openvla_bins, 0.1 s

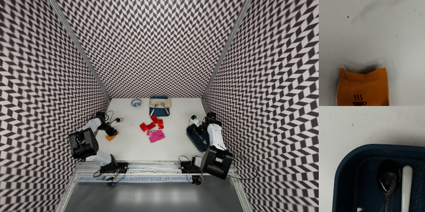R 302 199 829, -22 33 92, 84 -41 35, 16. L -417 231 905, 16 51 85, 73 51 -45, 77. Camera 899, -1 -63 -78

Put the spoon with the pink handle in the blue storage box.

124 124 132 128 130 130 49 128 128 128 128 128 128 217
